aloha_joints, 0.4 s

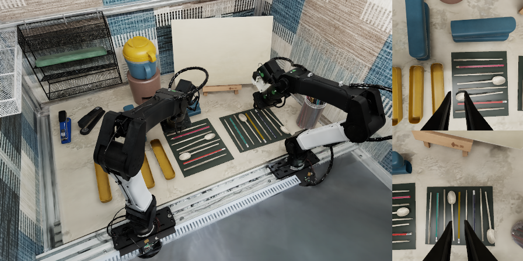R joints 12 54 42 -48 7 14, 239 -274 122, 50 -1 -87, -6 -100 -2, 23. L joints -48 86 66 -49 -17 -42, 263 88 124, 43 -5 -90, -6 -100 3, 22. Camera -382 294 851, 61 -28 -74, -42 -91 0
[-0.830, 1.500, 1.148, -0.853, -0.298, -0.726, 0.24, 0.214, 0.950, 0.738, -0.835, 0.120, 0.240, 0.25]

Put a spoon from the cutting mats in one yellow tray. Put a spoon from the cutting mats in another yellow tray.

[-0.920, 1.692, 1.383, -1.055, -0.264, -0.880, 0.23, 0.280, 1.042, 0.855, -1.046, 0.127, 0.329, 0.23]
